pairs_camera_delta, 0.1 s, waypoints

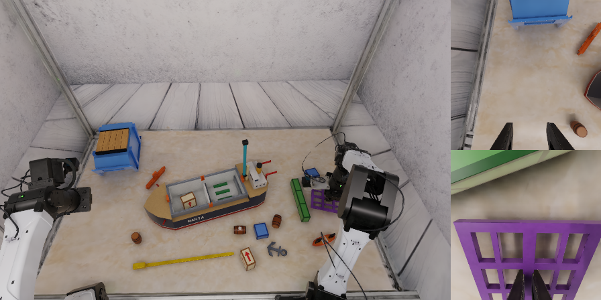R 386 179 955, 0 65 76, 24 -74 63, 9. L -426 148 760, -14 16 98, 99 -5 15, 33. Camera 865, -1 -66 -75

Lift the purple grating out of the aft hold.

R: position x=+3 y=+11 z=+7 rotation rx=-0.1 ry=+0.1 rz=-0.5 grip=-9 | L: position x=+0 y=+1 z=+0 rotation rx=+0.1 ry=+0.5 rz=+0.4 grip=+1
